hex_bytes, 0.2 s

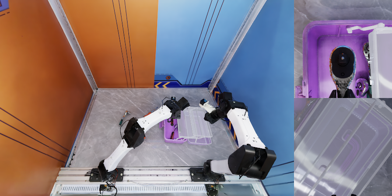R 392 692 418, -12 94 32, 85 -6 52, 16. L 180 751 485, 13 88 46, 99 -7 -13, 11. Camera 880, 0 76 65, 100 0 0

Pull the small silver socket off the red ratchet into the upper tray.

8038057FC800807803FFF8027FA8037FE8087F5FFF
